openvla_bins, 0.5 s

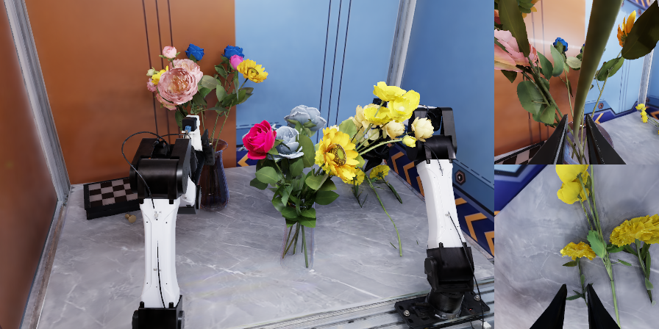R 378 7 1322, -22 69 69, 95 32 -2, 30. L -128 -86 1120, 14 -72 68, 99 6 -13, 27. Camera 721, 0 -88 -48

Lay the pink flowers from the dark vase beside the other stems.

150 96 106 142 104 127 123 128 127 128 130 127 129 0
